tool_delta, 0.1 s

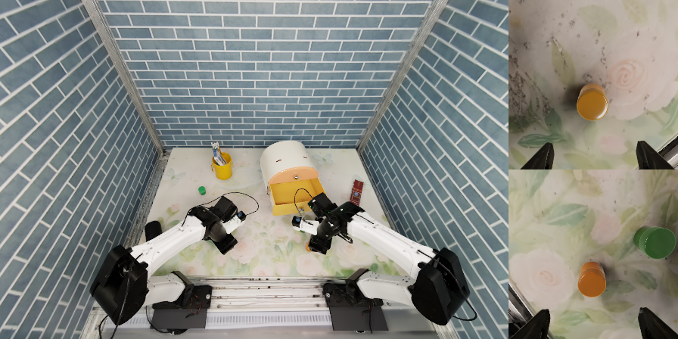R 241 794 306, -13 99 6, 39 -1 92, 70. L -106 805 308, 15 98 12, 66 -1 -76, 67. Camera 881, 1 77 64, 100 -1 0

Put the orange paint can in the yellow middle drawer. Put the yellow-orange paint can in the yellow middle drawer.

R493499532501498500501 L510498525501504500501
